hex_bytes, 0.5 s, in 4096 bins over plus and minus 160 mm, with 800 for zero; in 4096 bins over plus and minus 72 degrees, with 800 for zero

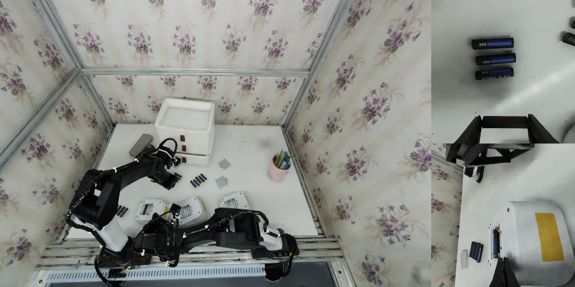R -230 817 270, -44 47 77, 63 77 -11, 0. L -200 838 435, 12 98 15, 86 -3 -52, 44. Camera 882, 3 77 64, 100 -3 0

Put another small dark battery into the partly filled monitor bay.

800800800800800800FFF30C8275F36EF845BABA64
